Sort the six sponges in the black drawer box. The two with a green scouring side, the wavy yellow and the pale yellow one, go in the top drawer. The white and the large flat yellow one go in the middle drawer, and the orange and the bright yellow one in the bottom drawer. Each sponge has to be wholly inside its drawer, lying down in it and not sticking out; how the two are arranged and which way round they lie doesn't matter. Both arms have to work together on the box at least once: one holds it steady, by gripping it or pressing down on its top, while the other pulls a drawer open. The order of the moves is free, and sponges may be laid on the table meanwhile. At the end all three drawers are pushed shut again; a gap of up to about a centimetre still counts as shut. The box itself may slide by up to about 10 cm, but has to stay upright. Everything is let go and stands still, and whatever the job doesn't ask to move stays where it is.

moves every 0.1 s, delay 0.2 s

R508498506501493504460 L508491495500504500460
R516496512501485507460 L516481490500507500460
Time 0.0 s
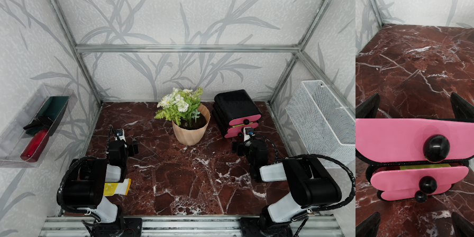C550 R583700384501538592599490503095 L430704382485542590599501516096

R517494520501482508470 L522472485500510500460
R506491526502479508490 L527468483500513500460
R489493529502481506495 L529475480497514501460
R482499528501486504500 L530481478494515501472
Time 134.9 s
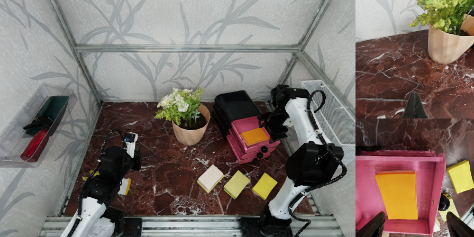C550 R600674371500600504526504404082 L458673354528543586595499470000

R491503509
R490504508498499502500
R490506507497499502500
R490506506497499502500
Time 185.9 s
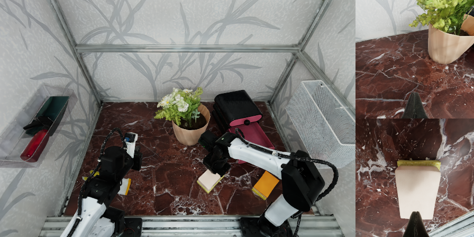C550 R540704339496600501569503427000 L458673354528543586595499470000

R501505498499500497500
R501502499
hold
R502499500
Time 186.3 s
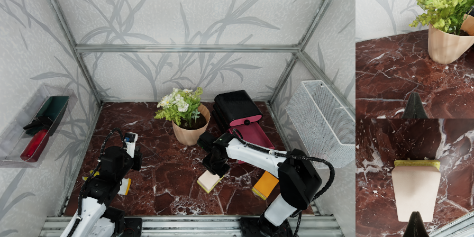C550 R540705339498600499569501427000 L458673354528543586595499470000

hold
hold
hold
hold
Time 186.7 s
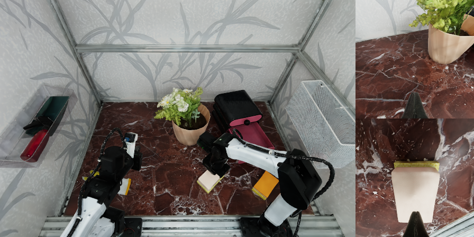C550 R540705339499600499568500427000 L458673354528543586595499470000

hold
R499501500500500500540
R499503500500500500540
R499504500500500500540
R499506500500500500540
R499508500500501500538
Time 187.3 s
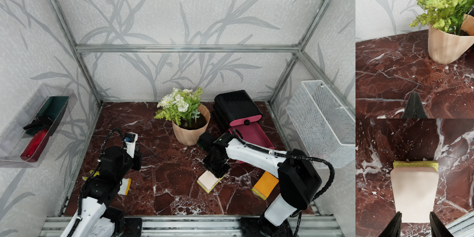C550 R540705339499600499568500427042 L458673354528543586595499470000

R499509500500501500519
R499511499
R499511499
R499511499
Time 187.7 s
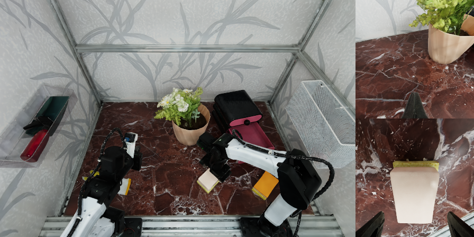C550 R540706338499600499568500427084 L458673354528543586595499470000

R498511500
R499514500
R499517501
R499515501
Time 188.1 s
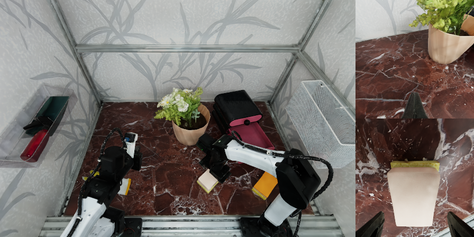C550 R540708338499600499568500427084 L458673354528543586595499470000

R499514501
R498513502
R499513501
R499514501
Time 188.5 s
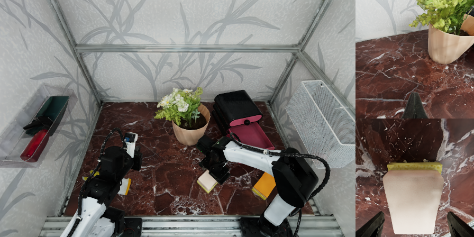C550 R540711338499600499568500427084 L458673354528543586595499470000

R499514501
R499515501
R499512501
R499509501
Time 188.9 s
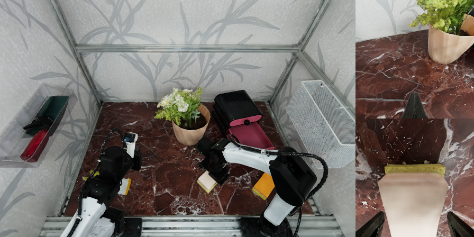C550 R540714338499600499568500427084 L458673354528543586595499470000

R499506501
R500505500
R501505500
R500503500
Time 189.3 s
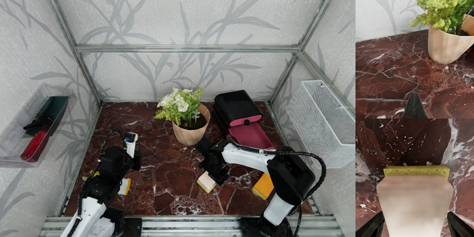C550 R540715338499600499568500427084 L458673354528543586595499470000

hold
hold
hold
hold
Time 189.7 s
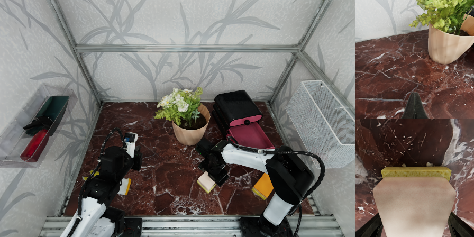C550 R540717338499600499568500427084 L458673354528543586595499470000

R501500500500500500467
R501500500500500500467
R501500500500500500483
R501500500500500500495
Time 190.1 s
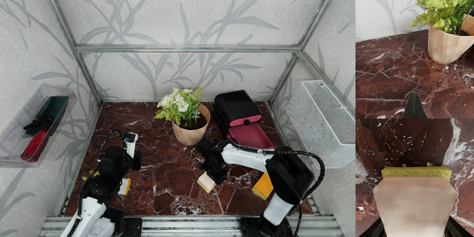C550 R540717338499600499568500427063 L458673354528543586595499470000

R500500500500500500495
R500500500500500500495
R501485500500500500505
R502471501
R512455508500503500500
R519442517502507502500
R532437524502510502500
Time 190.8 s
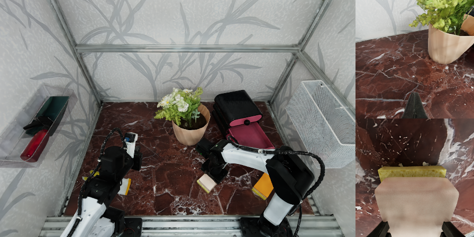C550 R540714338501600498568498426057 L458673354528543586595499470000

R540439523501511501500
R545444522500510500500
R547448521499509499500
R545460520499508499500
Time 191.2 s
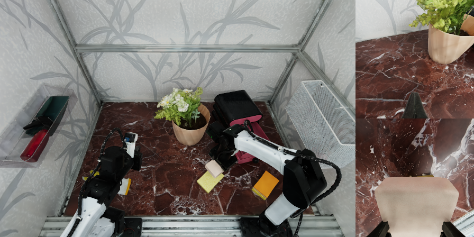C550 R549698347498600501557502418057 L458673354528543586595499470000

R542472519499507500500
R537483516499505500500
R536490517499504500500
R534493522499504500500
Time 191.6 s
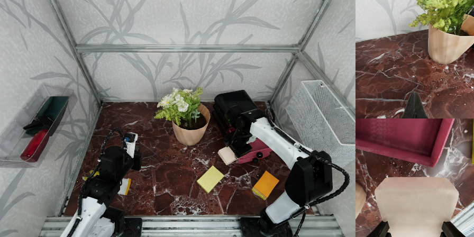C550 R564687356498600503545503411057 L458673354528543586595499470000

R534495524500505500500
R534495526501505501500
R534494525501505501500
R534493526502505501500
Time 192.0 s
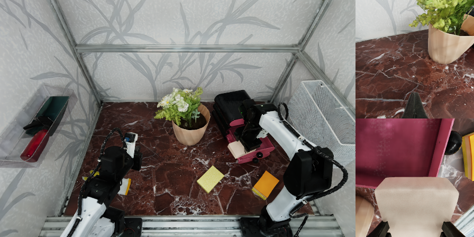C550 R576686363499600501536502407057 L458673354528543586595499470000

R533496527502505501500
R533499526501505501500
R529500524501505501500
R518510519
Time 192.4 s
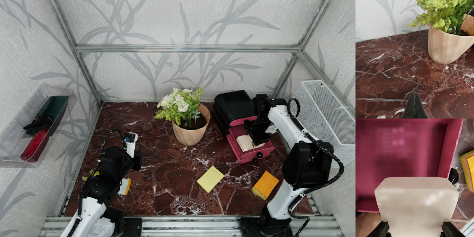C550 R588687371499600502527503404057 L458673354528543586595499470000

R507516513
R501514510
R499517507
R499518506
